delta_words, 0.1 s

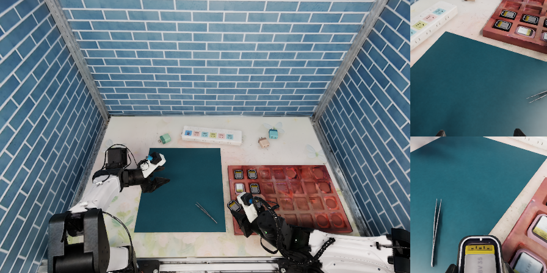R 132 789 307, -57 47 67, 77 3 63, 36. L -146 742 423, 78 50 38, 44 0 -90, 55. Camera 881, 1 77 64, 100 -2 0

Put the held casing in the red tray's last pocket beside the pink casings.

R right 50 down 13 near 10 tipnear 1 cw 19 tipright 2 close 7 L down 1 near 1 tipaway 0 open 1
